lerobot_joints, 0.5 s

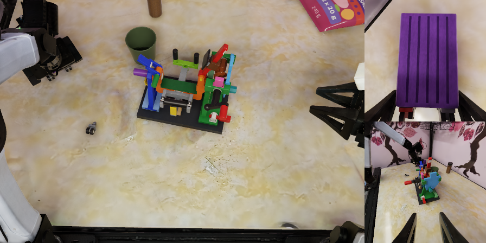R joints -22 67 52 -59 -73 -73, 250 -231 235, 44 85 -29, 89 -46 0, 39. L joints 2 117 79 -27 -16 -30, 466 370 35, 40 30 -86, 59 -81 -1, 92. Camera -2 12 712, 41 1 -91, 1 -100 -1
{"right_j1.pos": -22.5, "right_j2.pos": 67.4, "right_j3.pos": 51.8, "right_j4.pos": -58.6, "right_j5.pos": -72.8, "right_j6.pos": -72.7, "right_grip.pos": 42, "left_j1.pos": 1.9, "left_j2.pos": 116.8, "left_j3.pos": 78.7, "left_j4.pos": -26.8, "left_j5.pos": -16.0, "left_j6.pos": -30.5, "left_grip.pos": 99}

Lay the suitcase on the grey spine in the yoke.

{"right_j1.pos": -22.5, "right_j2.pos": 67.4, "right_j3.pos": 51.8, "right_j4.pos": -58.6, "right_j5.pos": -72.8, "right_j6.pos": -72.7, "right_grip.pos": 43, "left_j1.pos": 2.3, "left_j2.pos": 117.1, "left_j3.pos": 79.3, "left_j4.pos": -27.2, "left_j5.pos": -15.0, "left_j6.pos": -29.9, "left_grip.pos": 54}
